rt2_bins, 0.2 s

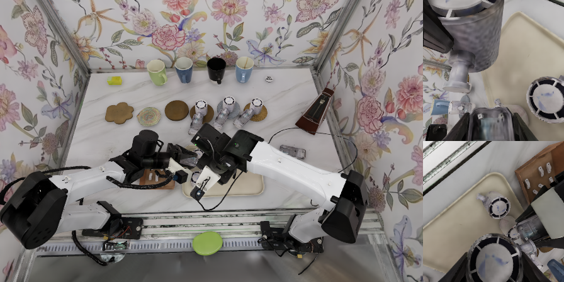R 164 -18 171, 16 29 -94, 46 83 33, 53. L 222 48 115, 26 -86 -43, -61 20 -77, 42. Camera -137 -41 878, 50 3 -87, 7 -100 0

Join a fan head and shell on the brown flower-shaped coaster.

0 129 130 125 126 127 130 223 128 128 129 128 128 127 255
